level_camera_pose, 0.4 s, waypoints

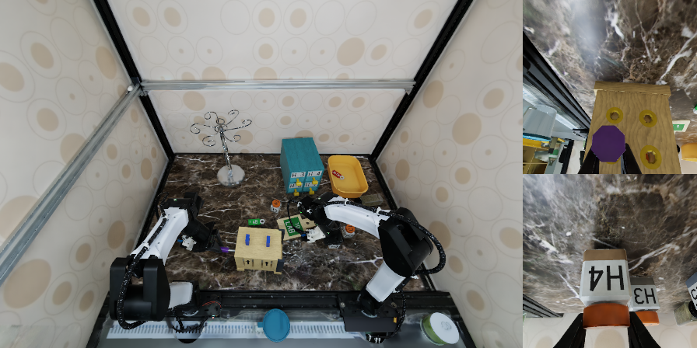R 297 807 353, 49 87 0, 0 0 100, 36. L -147 763 299, 51 85 -14, 9 10 99, 17. Camera 883, 0 76 65, 100 -1 0
R574702338549587500500500600036 L463691325551585486509510599017

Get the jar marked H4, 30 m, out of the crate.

R575701338550587499499501600030 L463691325551585486509510599000
